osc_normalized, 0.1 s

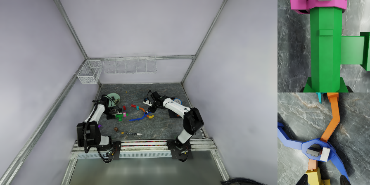R 294 -68 99, 10 40 -91, 82 -55 -15, 37. L 239 275 84, 4 -30 -95, -99 -13 0, 39. Camera -108 38 889, 62 0 -78, -2 -100 -1

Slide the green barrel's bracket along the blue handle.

[0.013, -0.017, -0.023, 0.010, -0.028, 0.103, 0.23, 0.002, 0.000, 0.001, -0.004, -0.001, -0.005, 1.00]
